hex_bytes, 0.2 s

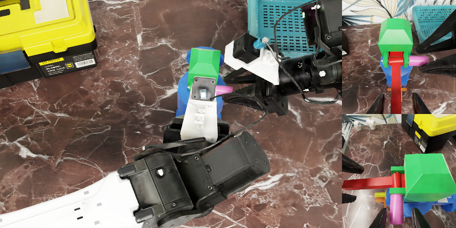R 94 633 327, -82 56 10, 13 2 99, 35. L 40 626 267, 11 57 82, 99 -1 -12, 38. Camera 857, -1 91 41, 100 1 0

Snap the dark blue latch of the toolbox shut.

80C8016278008008009CE7F28066268047FC80692C
